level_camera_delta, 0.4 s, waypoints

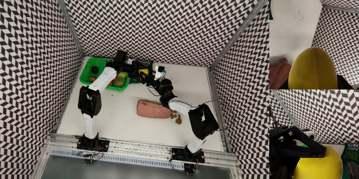R 90 730 561, -57 -4 82, 73 44 52, 82. L 70 741 577, 89 43 13, 39 -89 25, 58. Camera 978, 2 86 51, 100 -2 0

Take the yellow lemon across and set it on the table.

R496507508497501498499 L500500500500500500459
